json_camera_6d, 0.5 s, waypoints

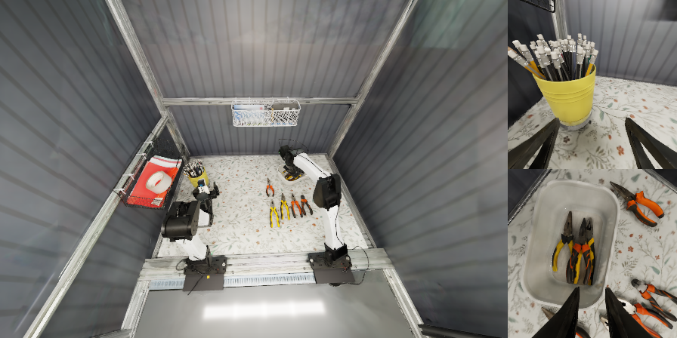R 263 28 974, 35 36 86, 62 60 -50, 32. L -288 100 915, -25 -63 73, 96 -22 14, 89. Camera 884, 0 -64 -77
{"right": {"position": [0.263, 0.028, 0.974], "rotation": [0.699, -0.715, 0.012, 0.621, 0.599, -0.505], "gripper": 0.032}, "left": {"position": [-0.288, 0.100, 0.915], "rotation": [-0.075, -0.741, -0.667, 0.965, -0.222, 0.139], "gripper": 0.089}}

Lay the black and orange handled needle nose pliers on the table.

{"right": {"position": [0.302, -0.027, 1.024], "rotation": [0.825, -0.566, 0.010, 0.512, 0.740, -0.437], "gripper": 0.036}, "left": {"position": [-0.288, 0.100, 0.914], "rotation": [-0.075, -0.741, -0.668, 0.965, -0.222, 0.139], "gripper": 0.089}}
